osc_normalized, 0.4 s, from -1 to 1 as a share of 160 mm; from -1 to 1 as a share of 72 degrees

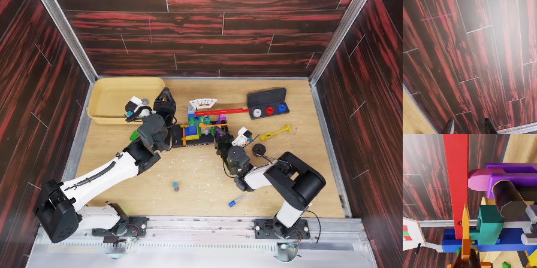R 348 -58 158, 93 37 -3, -3 -1 -100, 5. L 364 117 356, 100 0 4, -3 -27 96, 28. Camera -137 -15 981, 49 2 -87, 2 -100 -1

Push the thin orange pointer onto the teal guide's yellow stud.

[0.054, 0.005, -0.049, 0.000, -0.003, -0.001, 0.98, 0.000, 0.000, 0.000, 0.000, 0.000, 0.000, 0.39]
